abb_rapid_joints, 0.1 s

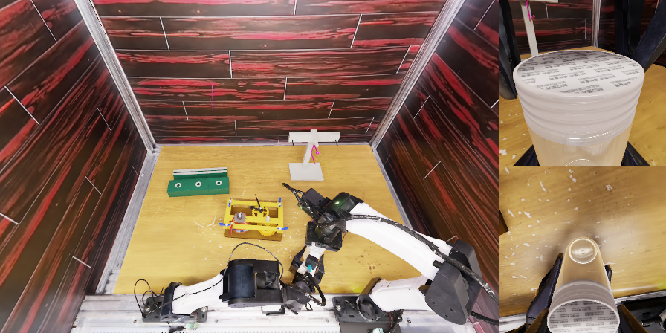R joints 42 79 61 -72 -1 54, 164 -156 125, 0 1 -100, -22 -97 -1, 55. L joints -88 138 54 80 -57 -4, 162 -155 51, 86 -50 -4, -50 -87 0, 55. Camera -124 62 885, 63 0 -77, 0 -100 -1
T_ROB_R: MoveAbsJ [41.7,78.8,60.6,-71.9,-0.8,54.0], vmax, fine, tool0;
T_ROB_R: g_MoveTo 54.8;
T_ROB_L: MoveAbsJ [-87.7,138.4,54.2,79.8,-57.3,-3.8], vmax, fine, tool0;
T_ROB_L: g_MoveTo 55.1;

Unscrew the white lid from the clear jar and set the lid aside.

T_ROB_R: MoveAbsJ [41.6,78.7,62.3,-73.7,-0.7,48.8], vmax, fine, tool0;
T_ROB_R: g_MoveTo 13.9;
T_ROB_L: g_MoveTo 14.2;
